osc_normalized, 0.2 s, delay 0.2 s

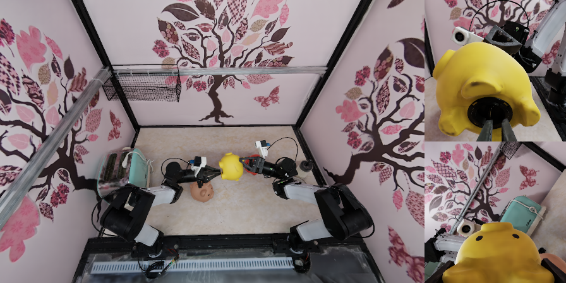R 280 -70 262, 27 95 15, 55 -2 -84, 80. L 241 30 232, 7 -100 7, -100 -6 3, 8. Camera -135 62 883, 65 -1 -76, -2 -100 0

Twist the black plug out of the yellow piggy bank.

[0.000, 0.000, 0.000, 0.000, 0.000, 0.000, 0.12, 0.000, -0.002, -0.002, 0.000, 0.000, 0.000, 0.85]
